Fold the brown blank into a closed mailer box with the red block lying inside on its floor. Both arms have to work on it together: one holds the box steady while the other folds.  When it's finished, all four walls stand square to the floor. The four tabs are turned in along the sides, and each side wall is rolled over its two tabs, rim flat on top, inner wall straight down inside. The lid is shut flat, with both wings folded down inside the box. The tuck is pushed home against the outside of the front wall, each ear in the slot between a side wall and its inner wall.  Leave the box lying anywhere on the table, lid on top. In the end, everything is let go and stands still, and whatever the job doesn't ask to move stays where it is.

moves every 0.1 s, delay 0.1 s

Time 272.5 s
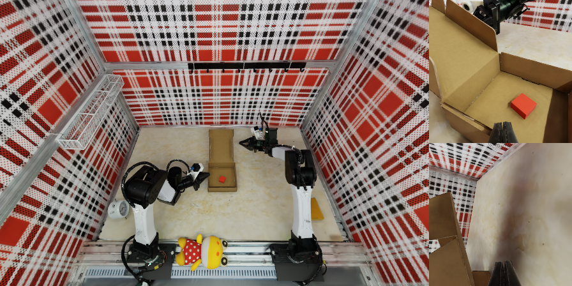C550 R539701419412530536539590519000 L495703366586520546547497412000

R496516496497495503500 L490553481477497509500
R497515496497496502500 L490553481477497509500
R498511496497497501500 L490554481477497509500
R499503498 L490553481477497509500
L490553481477497509500
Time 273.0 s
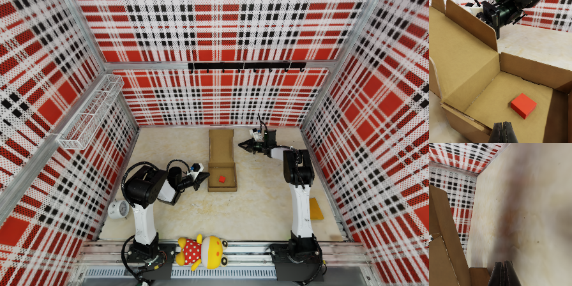C550 R538705418410529532535592518000 L495703366586520546547497412000

L490553481477497509500
R501502499 L490554481477497509500
L490554481477497509500
L490553481477497509500
L490553481477497509500
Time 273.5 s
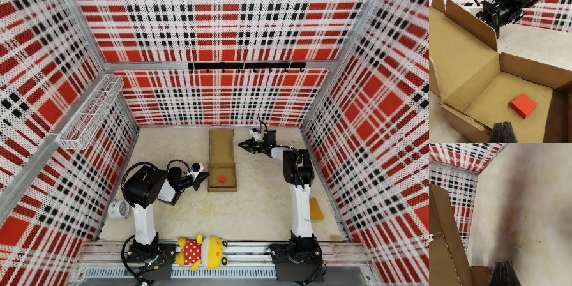C550 R538705417409529531535592518000 L495703366586520546547497412000

L490553481477497509500
L490553481477497509500
R490499500 L490553481477497509500
R480498499 L490553481477497509500
R472498499 L490553481477497509500
R468498500 L490553481477497509500
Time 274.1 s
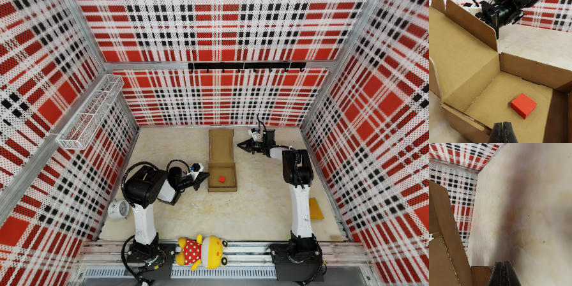C550 R534704416409529529535592518000 L495703366586520546547497412000

R469498502500503500500 L490553481477497509500
R472498504500505500500 L490553481477497509500
R484494502500505500500 L490553481477497509500
R494491499500504500500 L490553481477497509500
R501489494500503500500 L490554481477497509500
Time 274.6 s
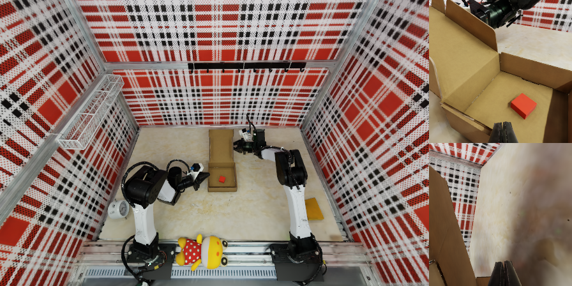C550 R522703415408529528535592518000 L495703366586520546547497412000

R503486489 L490553481477497509500
R503477488503501502500 L490553481477497509500
R504466490505500504500 L490554481477497509500
R503457492507499506500 L490554481477497509500
R502455490507497508500 L490553481477497509500
